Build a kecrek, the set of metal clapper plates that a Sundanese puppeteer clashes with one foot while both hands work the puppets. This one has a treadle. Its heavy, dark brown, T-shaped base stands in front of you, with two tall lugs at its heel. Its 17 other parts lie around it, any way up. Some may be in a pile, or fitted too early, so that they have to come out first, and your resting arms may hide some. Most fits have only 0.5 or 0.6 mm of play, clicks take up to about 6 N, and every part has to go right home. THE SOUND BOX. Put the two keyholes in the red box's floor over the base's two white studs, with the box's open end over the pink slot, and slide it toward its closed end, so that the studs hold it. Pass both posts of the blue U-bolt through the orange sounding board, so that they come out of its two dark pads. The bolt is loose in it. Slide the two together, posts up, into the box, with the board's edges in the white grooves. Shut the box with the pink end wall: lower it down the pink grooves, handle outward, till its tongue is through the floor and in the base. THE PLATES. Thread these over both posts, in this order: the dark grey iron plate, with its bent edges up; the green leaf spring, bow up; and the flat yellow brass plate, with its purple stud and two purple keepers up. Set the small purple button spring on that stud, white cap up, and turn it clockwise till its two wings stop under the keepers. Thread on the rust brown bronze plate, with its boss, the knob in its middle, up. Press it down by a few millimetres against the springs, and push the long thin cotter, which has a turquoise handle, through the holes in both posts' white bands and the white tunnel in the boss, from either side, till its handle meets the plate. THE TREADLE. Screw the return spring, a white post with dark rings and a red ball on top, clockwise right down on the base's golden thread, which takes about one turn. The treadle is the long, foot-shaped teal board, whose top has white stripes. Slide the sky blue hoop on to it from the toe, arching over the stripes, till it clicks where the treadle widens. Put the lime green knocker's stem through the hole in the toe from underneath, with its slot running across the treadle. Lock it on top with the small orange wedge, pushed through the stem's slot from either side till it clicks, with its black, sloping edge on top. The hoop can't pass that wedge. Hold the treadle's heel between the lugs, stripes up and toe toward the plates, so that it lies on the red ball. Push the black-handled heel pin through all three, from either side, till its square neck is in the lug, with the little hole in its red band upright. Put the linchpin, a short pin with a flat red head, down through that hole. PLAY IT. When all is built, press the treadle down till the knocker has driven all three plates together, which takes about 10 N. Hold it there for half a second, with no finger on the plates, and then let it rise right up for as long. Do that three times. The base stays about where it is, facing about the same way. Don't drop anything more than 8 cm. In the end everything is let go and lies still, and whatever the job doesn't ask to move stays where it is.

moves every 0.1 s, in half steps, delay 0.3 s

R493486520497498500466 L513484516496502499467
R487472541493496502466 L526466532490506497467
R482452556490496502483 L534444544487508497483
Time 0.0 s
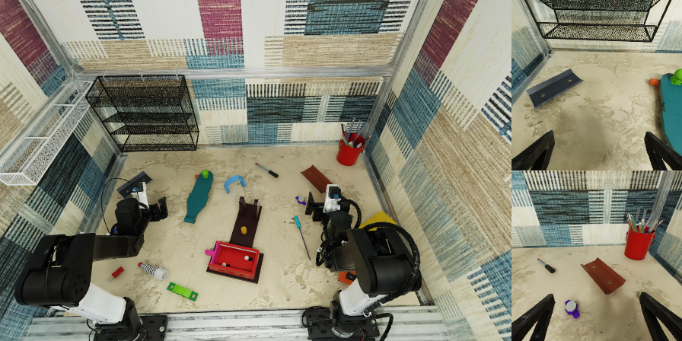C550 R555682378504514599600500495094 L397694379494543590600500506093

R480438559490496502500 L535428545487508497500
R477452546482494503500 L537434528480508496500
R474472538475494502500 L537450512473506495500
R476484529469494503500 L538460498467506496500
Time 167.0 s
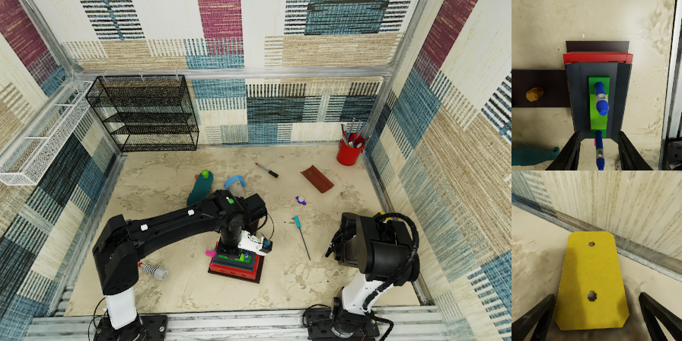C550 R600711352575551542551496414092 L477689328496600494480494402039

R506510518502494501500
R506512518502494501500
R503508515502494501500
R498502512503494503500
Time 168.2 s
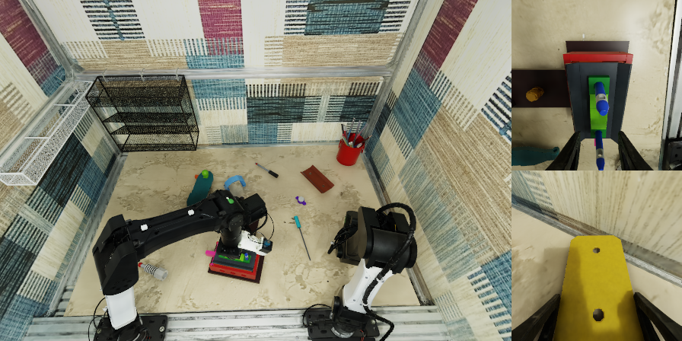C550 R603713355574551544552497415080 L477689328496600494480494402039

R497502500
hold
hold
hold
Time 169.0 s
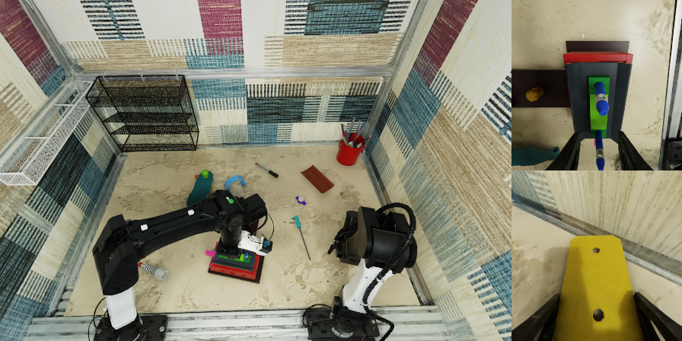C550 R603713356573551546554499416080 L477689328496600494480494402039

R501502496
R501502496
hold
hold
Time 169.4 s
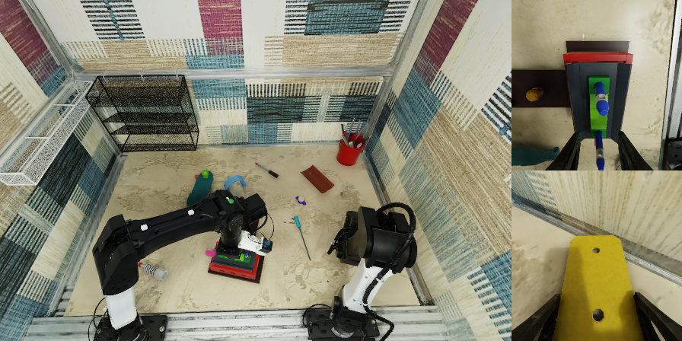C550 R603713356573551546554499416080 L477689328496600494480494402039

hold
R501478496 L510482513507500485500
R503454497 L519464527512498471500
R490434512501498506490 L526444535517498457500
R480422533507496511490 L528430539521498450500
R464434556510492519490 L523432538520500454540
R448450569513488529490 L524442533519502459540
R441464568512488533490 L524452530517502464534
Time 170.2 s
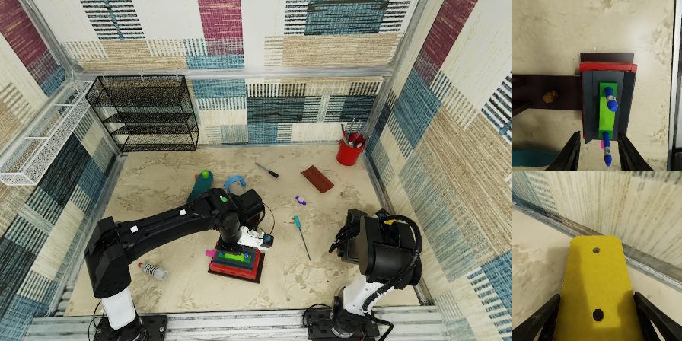C550 R602709355573552545554498416080 L480686330506600498480500402039

R438460565513488537490 L521456528515502466515
R436450567518490538490 L521452531518502466508
R434440567520490538490 L521448531519504464500
R431432565520490538490 L523446532521504463500
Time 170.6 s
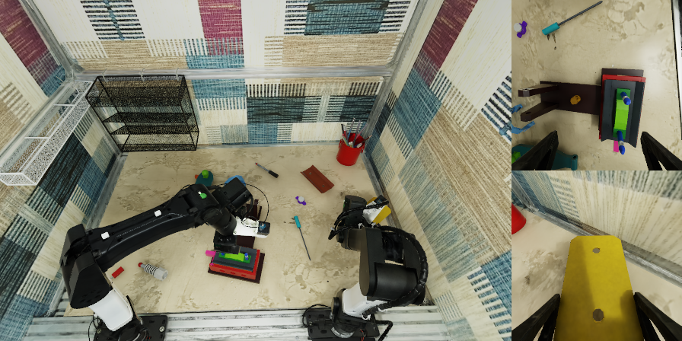C550 R596701364564557551557507418080 L483675335528596508483514402089

R427426559520488538490 L524444533519504461500
R428422555522488539490 L525446536519504461500
R425416549522488539490 L526446537519504461500
R423412545521488541490 L527448536520506460500
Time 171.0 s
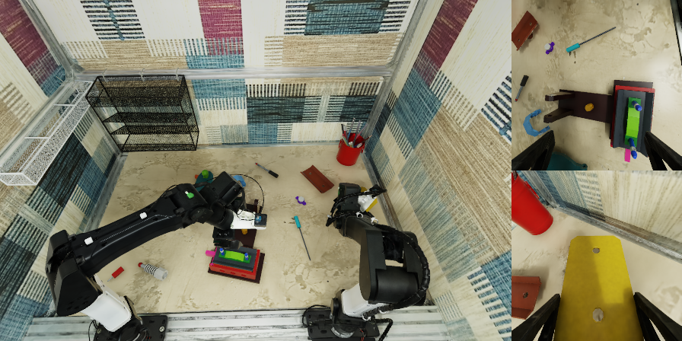C550 R587696374552564557559521422080 L485668338543589515486523404093

R421408541521488541490 L529448537520506460500
R443424531517492530490 L523456529517506470500
R443422525517492530490 L526458532518506469500
R438418521516490531490 L527460533518508466500
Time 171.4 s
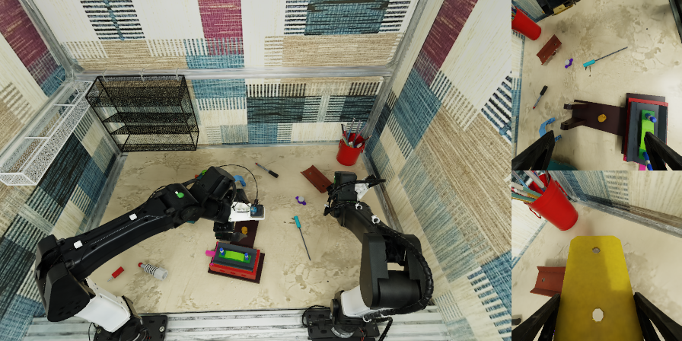C550 R577688380538568563558536427080 L488663343556580520490531405093

R425400524519488537490 L528458539519508461500
R440406523520490529490 L520460532517506470500
R439402517518490531490 L524462533517508467500
R437404510516490534490 L526468535517510467500
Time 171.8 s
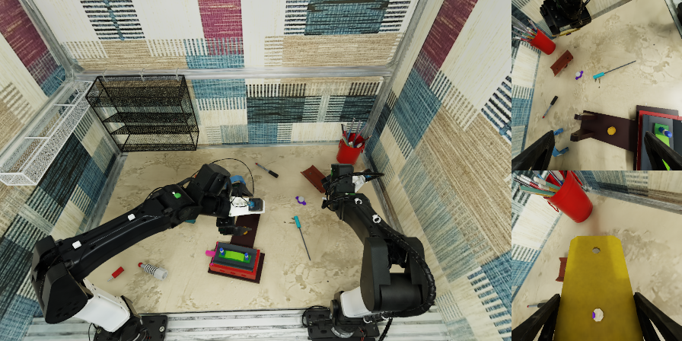C550 R569683383526571566555545430080 L491660347566571523493536407093

R425396508516488537490 L526476540517510464500
R438404508517490530490 L522480534514508470500
R436402502516488531490 L523482532514510470500
R434402495512488533490 L520484532514510470500
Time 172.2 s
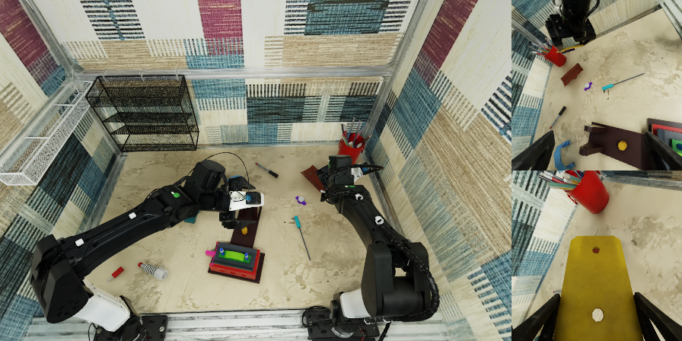C550 R561675386515571569551555433080 L494656351576561524496541409093

R422392490510486537490 L516484537515510466500
R437402492513488531490 L513486531512508473500
R436402483512488533490 L509478526513510472500
R434404476507486535490 L506468524516510469500
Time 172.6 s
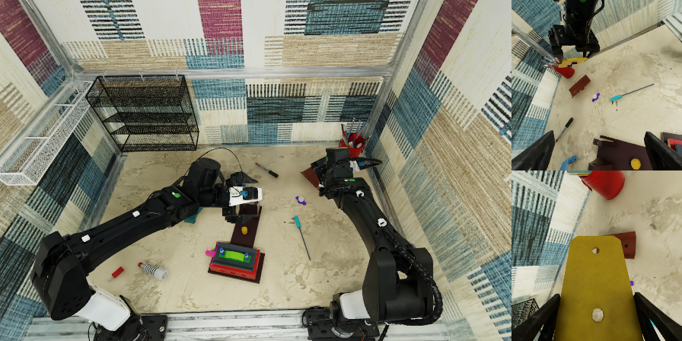C550 R552667386503571571546562436080 L496655355584549524498546411093

R422396472505484538490 L499466526518510466500
R417388465504482542490 L494462523519510464500
R417390456501482543490 L489452519521512463500
R422400450497482541490 L486446514522512464500
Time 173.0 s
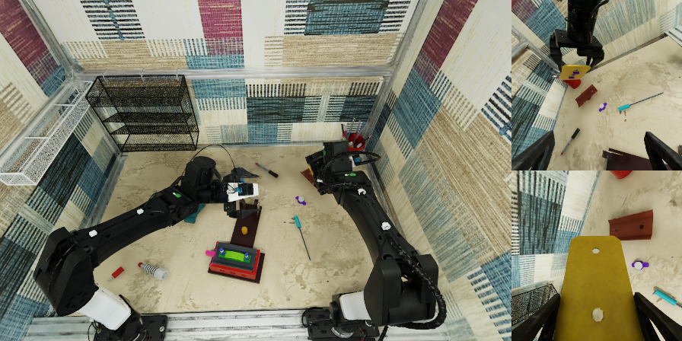C550 R543659385490570570540568438080 L497652359590538523501550413093

R421408442492482540490 L488436511525512464500
R422412435487482541490 L489432507528512463500
R429420438488484537490 L493436505525512466500
R432426435485484537490 L524452509519510474500
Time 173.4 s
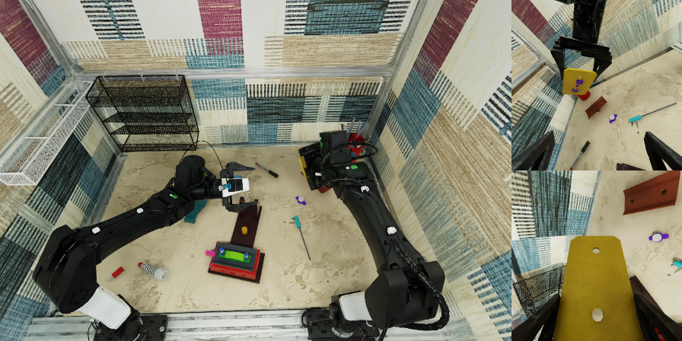C550 R532648381474569567532572438080 L495647362595522521506556417093

R439438436483484533490 L548468514514506483500
R443444437482486531490 L561476517510504488500
R453448447485488527490 L554472514510500488500
R459454453486488523490 L530472514509496489500
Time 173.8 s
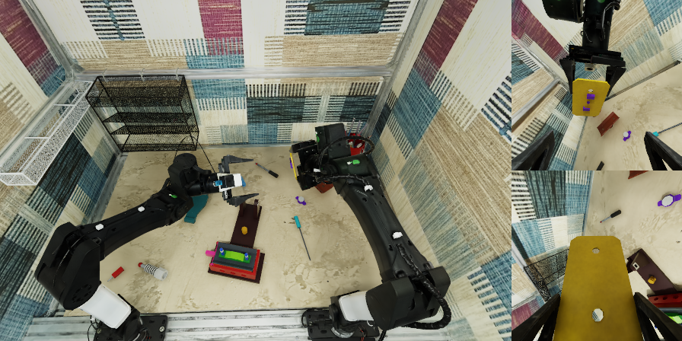C550 R523641374460570559525571434080 L496639363598507518510563423093

R463458456488490521490 L509478518506492492500
R465460461489490519490 L499482517505492494500
R468460463490490518490 L499486517505494494500
R470462467492490516490 L498488514505494494500
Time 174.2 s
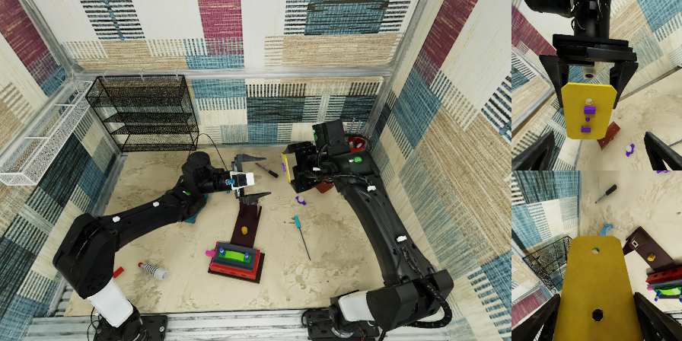C550 R518637368452570552521567429080 L504638363599504513508564423093

R473462470493490515490 L498488514505494494500
R473464470496492515490 L500490513504494495500
R473462470496492515490 L499494510
R475462471496492515490 L499496507
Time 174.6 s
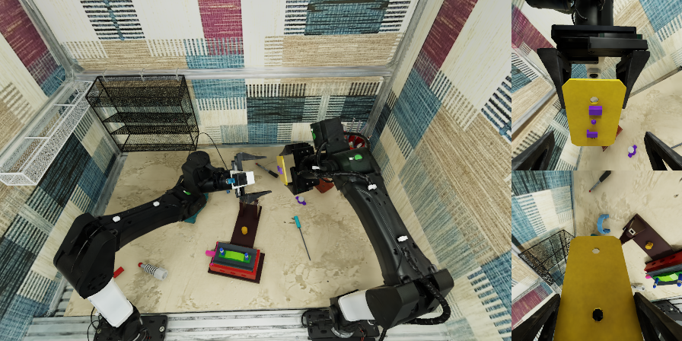C550 R515636365448571547519563425080 L505637364599503514509564424093

R480460478500492513490
R483464483501494511490
R484468484502494510490
R486470486502494510490
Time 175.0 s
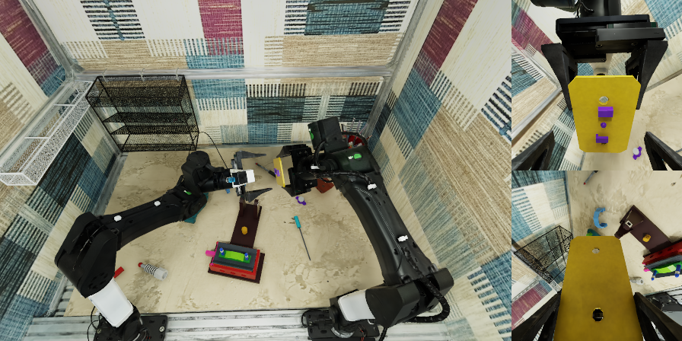C550 R512635362445572543519560422080 L505635365599501516512566425093

R486468486504494511490
R486468486504494511490
R489470488504494508490
R492476491503496505490
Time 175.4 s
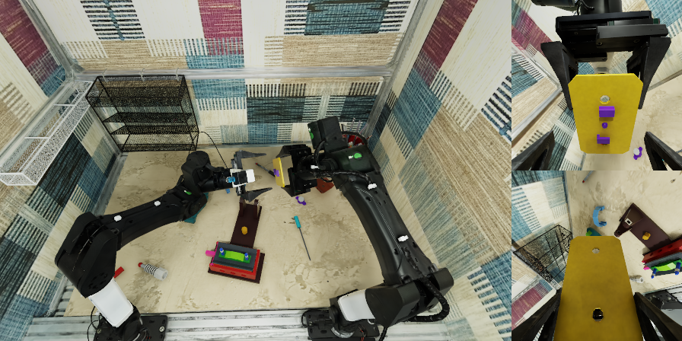C550 R512635361444572542518560422080 L505635365599500517512566426093

R495486493
R499496494
hold
hold
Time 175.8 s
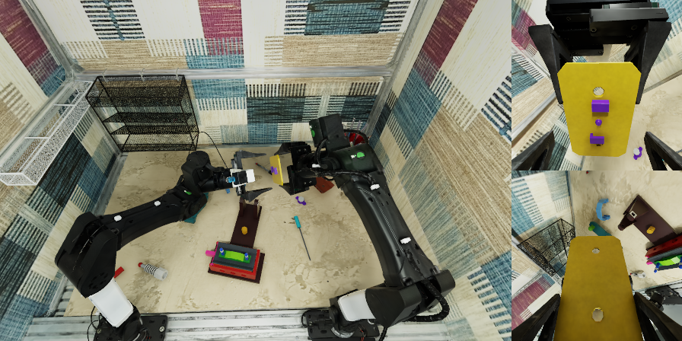C550 R510631360441569542518561423080 L505635365599500517512566426093

hold
hold
L512504502
L522504505
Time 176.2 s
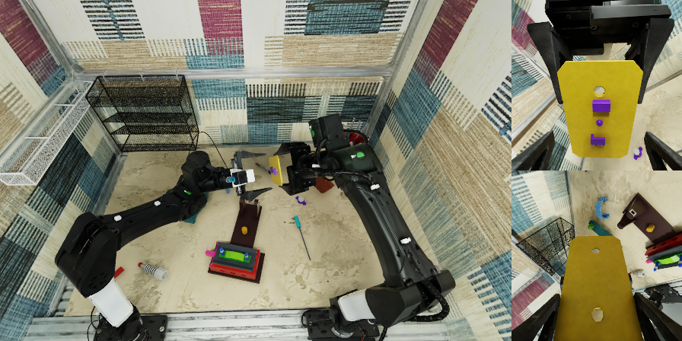C550 R510631360440569541518561423080 L505635365599500517512566426093

L528506507499500502500
L525506505
L520504501
L517502501
L519502503
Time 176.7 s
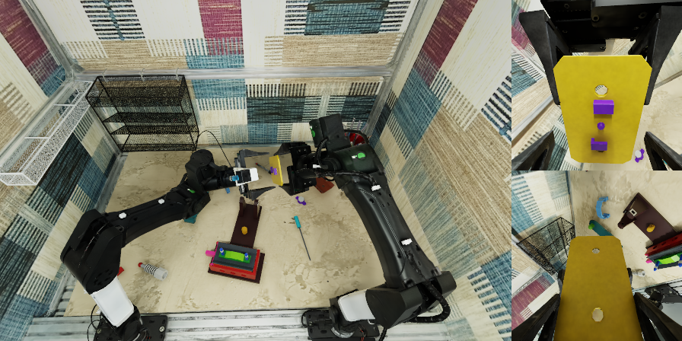C550 R510630360440569541518561423080 L507636366599501516512566425093

L520502504
L517504504
L512504502
L506504502
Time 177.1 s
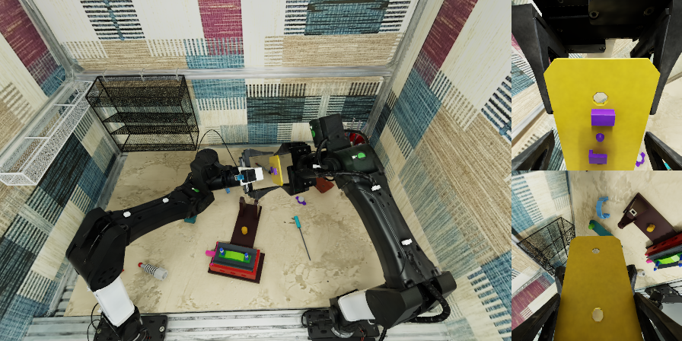C550 R510630360440569541518561423080 L510635367599501516512565425093

L503504500
L503502500
L503504500499500502460
L503504500499500502460
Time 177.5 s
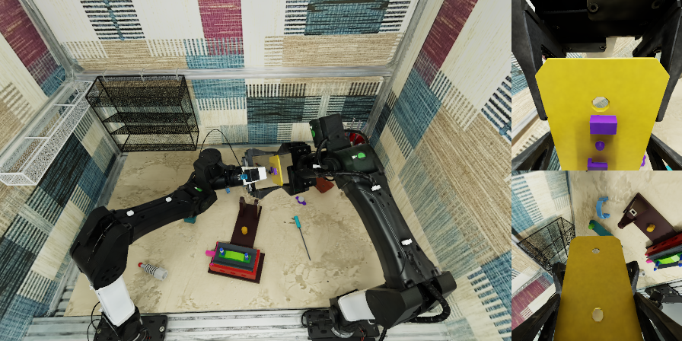C550 R510630360440569541518561423080 L512636367599501516512565425093

L503502500500500500460
L503502500500500500460
L503502500500500500460
hold
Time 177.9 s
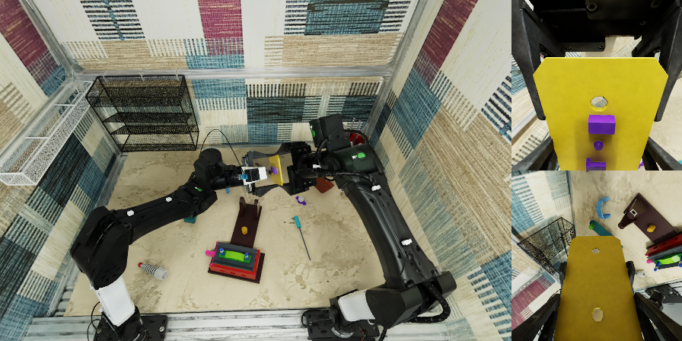C550 R510630360440569542518562423080 L512636367599501516511565425080

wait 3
R500502500500500500514
R500502500500500500510
R499502502500500500508
L496492499
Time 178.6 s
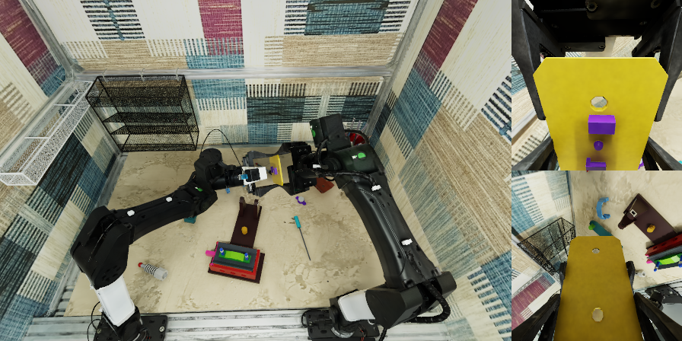C550 R510630360441569542518562423080 L512636367599501516511565425080

R499504502 L493484499
L493484499
R517484488 L494484498
R536464475 L495486496
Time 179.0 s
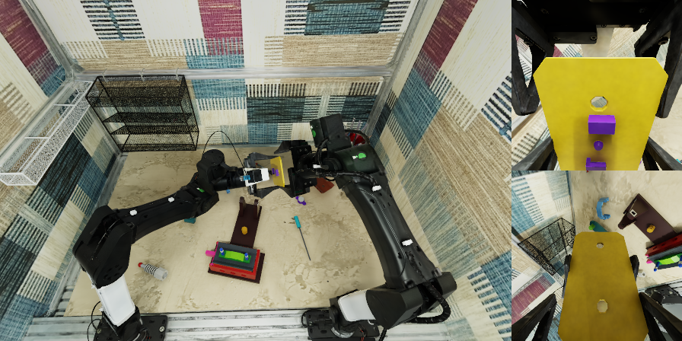C550 R510630360441569542518562423090 L513638367599503516511564424080

R536460470 L497486495
R552460463501500496500 L497486495
R561470458502502491500 L497488495
R550486461498500490500 L497488495
R550516477497504485500 L504496493495498506490
R552542491497506482500 L508504491488494514490
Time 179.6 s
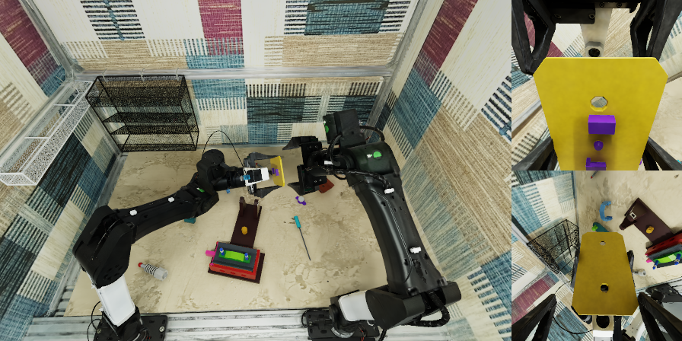C550 R517624358442568545516563424090 L513638367599502517511564424080

R557556501497510479500 L509512495482492519490
R567566507496512473500 L511516493479490522490
R569562511500512472500 L506524492477488528490
R566556511502512473500 L504530493477486528490
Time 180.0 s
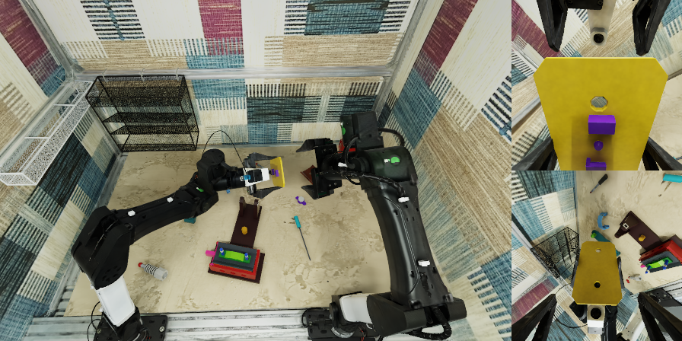C550 R525625355448571547516563424090 L513639367598506517509562422080

R546536507501508480500 L497538485475484534490
R523516506503502487500 L493544481474484538490
R512506505504500493500 L483548470471484544490
R509508502 L475548464472484547490
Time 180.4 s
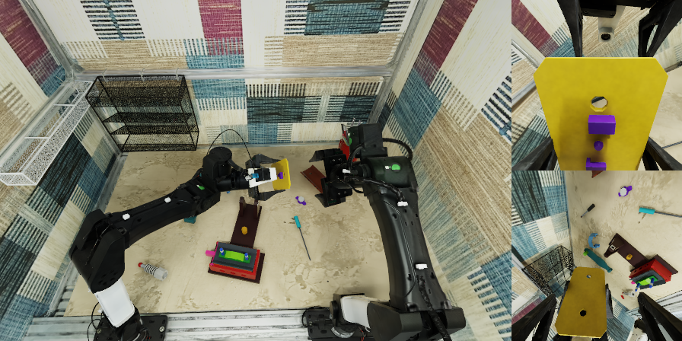C550 R535635355460577549518559422090 L515641365596519520506555417080

R506508499 L463550456472484549490
R506508499 L454552452475484552490
R506506499 L447556448476486553490
R503506500 L440558444477486556490
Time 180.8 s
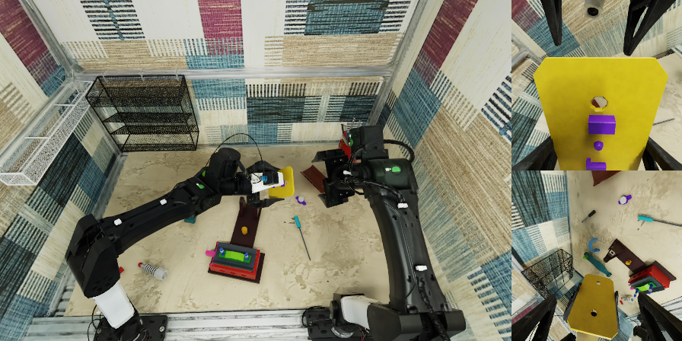C550 R537635356462577551519561423090 L514647360590539521502545411080

R503504500 L432560444478488557490
R501504498 L428562443478490557490
L425564443480494559490
L422564443480496559490
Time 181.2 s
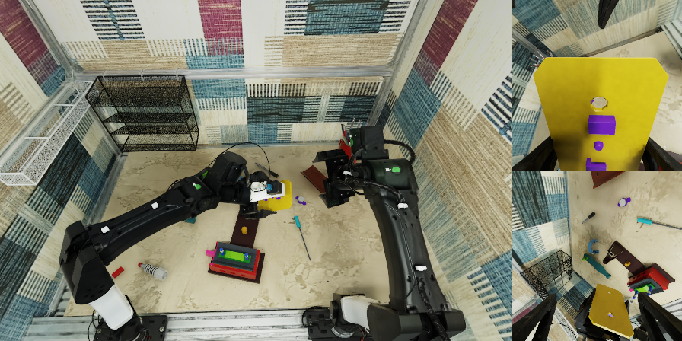C550 R537636356463577551520561423090 L509652353579558521498536407080

L422564443480498559490
L421566445481498560490
L420570446481500560490
L420574446480502561490
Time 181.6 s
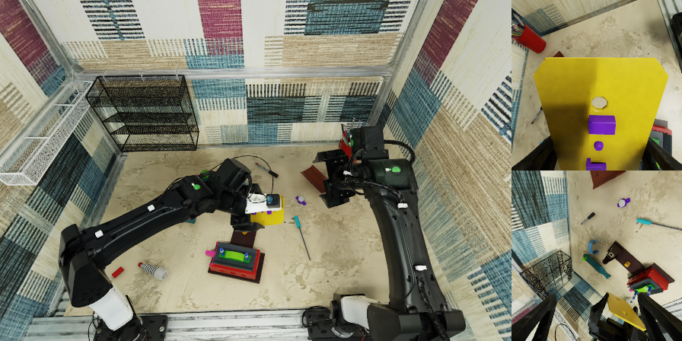C550 R538636356463578551520560423090 L500659345561577517493526404080

L417576449477504565490
L419578451478504567490
L418580452479506566490
L419576453480506561490
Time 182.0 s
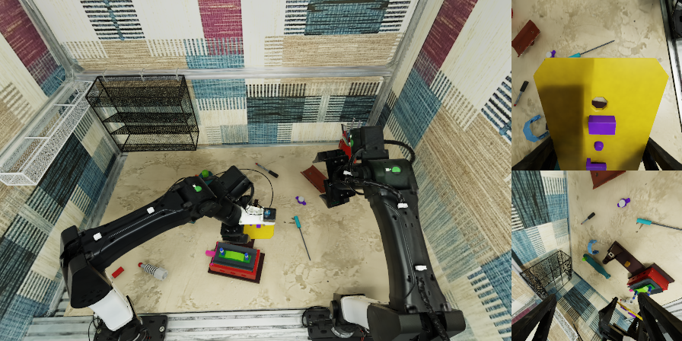C550 R538636356463578551520560423090 L490665337539591510487517402080

L427564460482506553490
L440564468485504543490
L452566473486504535490
L460566477487502531490
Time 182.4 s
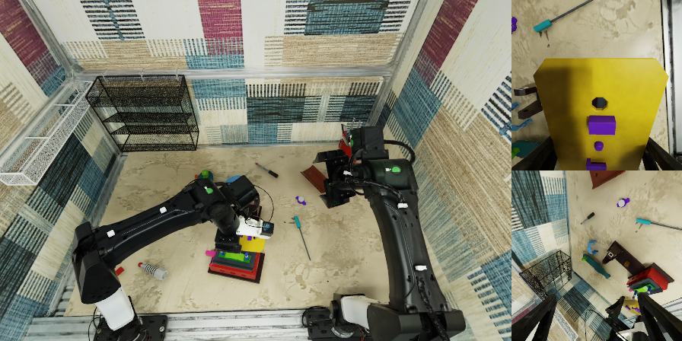C550 R538636356463578551520560423090 L482673331518598503482507402080

L467562480488502527490
L470556483491502524490
L472552484489502522490
L472550484489502522490
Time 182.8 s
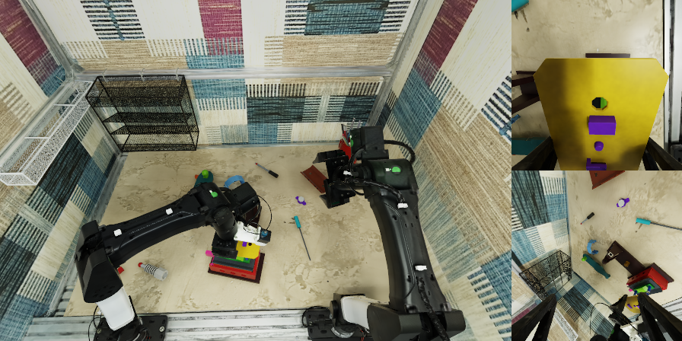C550 R538636356464578551520560423090 L479678330510600501480503402080

L472550484489502522490
L470548483489502522490
L470544483491502521490
L472538484491502521490
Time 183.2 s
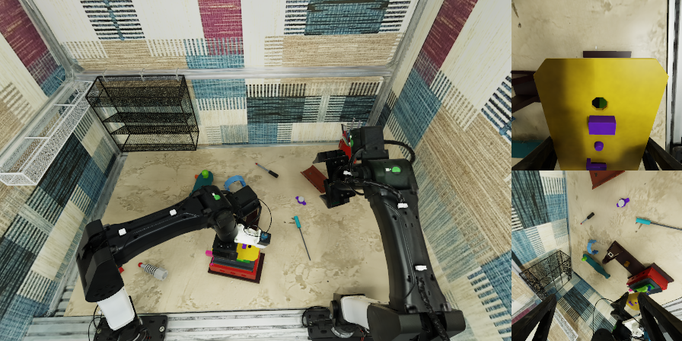C550 R538636356464578551520560423090 L478681329508600500480502402080

L472534484491502521490
L473532483491502521490
L473532483491502521490
L474528484492502519490
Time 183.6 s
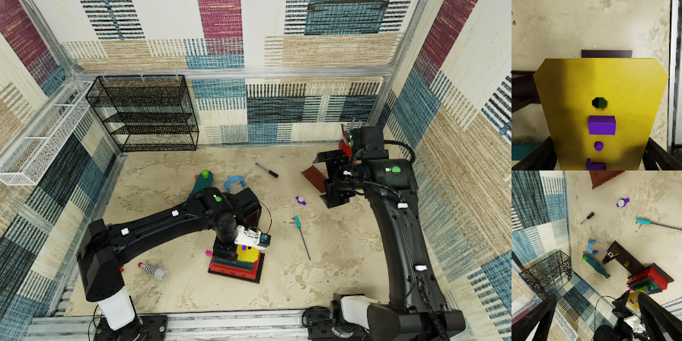C550 R538636356464578551520560423090 L478683329507600500480501402080

L477518486493502515490
L485506490495500509490
L491500495
L497498497
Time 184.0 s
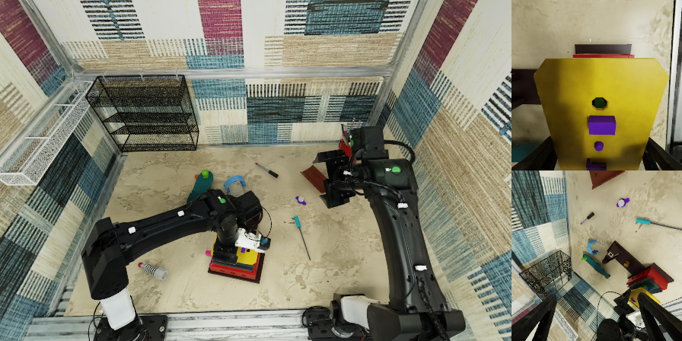C550 R538636356464578551520560423090 L476686328502600498479498402080

hold
hold
hold
hold
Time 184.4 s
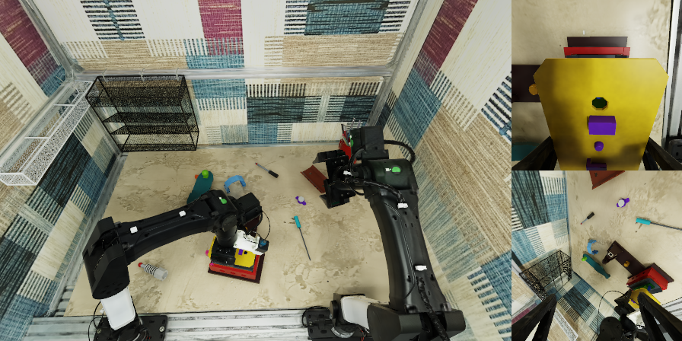C550 R538636356464578551520560423090 L475687327498600496479496402080

hold
L504500501503500497490
L504500501
L504504501
L502508501
L500512500
L500514500
L502512501
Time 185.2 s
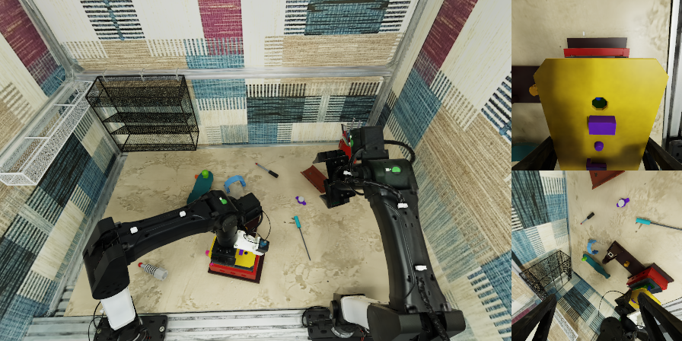C550 R538636356464578551520560423090 L475687327499600496479496402080

L502512501
L500512503
L500514503
L499510502
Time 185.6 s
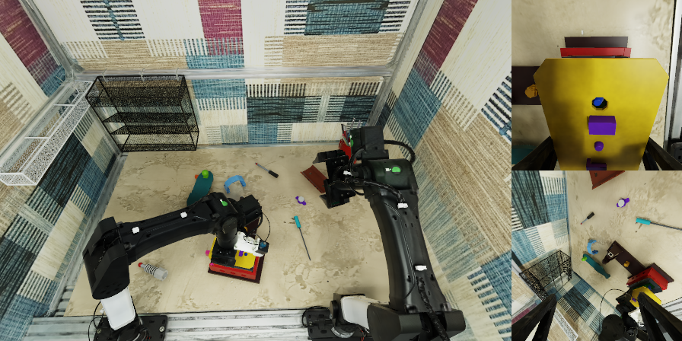C550 R538636356464578551520560423090 L475689327499600496479496402080

L500506500
hold
hold
hold
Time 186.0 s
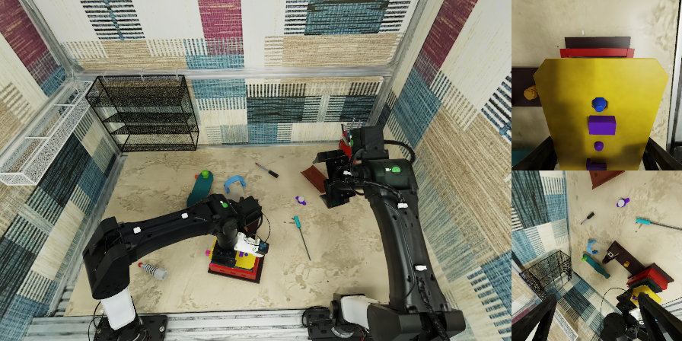C550 R538636356464578551520560423090 L475690327499600497479497402080

hold
L500514500
L502522501
L502524501
L502516501
L502516501499500502490
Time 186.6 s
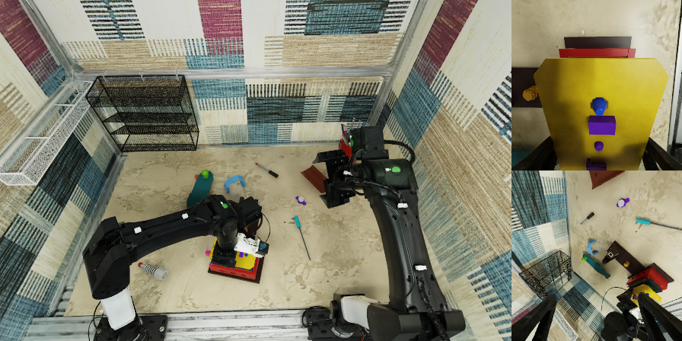C550 R538636356464578551520560423090 L475692327499600497479497402080

L500518503
L500524503
L502524501500502503490
L502522501
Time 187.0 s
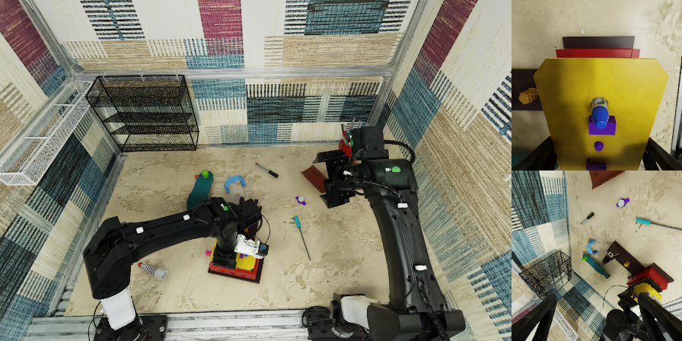C550 R538636356464578551520560423090 L475693328500600497479497402080

L500516503
L499510502
L499506502
L500504500
